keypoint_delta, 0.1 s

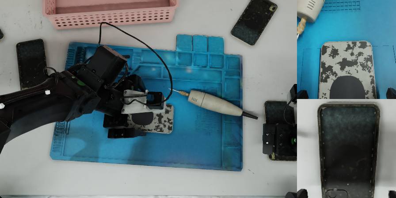R 314 821 185, 2 97 26, 100 -1 -4, 86. L -12 826 245, 63 78 -3, -9 4 -99, 86. Camera 859, 0 95 32, 100 0 0

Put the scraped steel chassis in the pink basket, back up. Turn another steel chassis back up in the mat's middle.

R502511503494504481503504483 L504516505495499489494508498
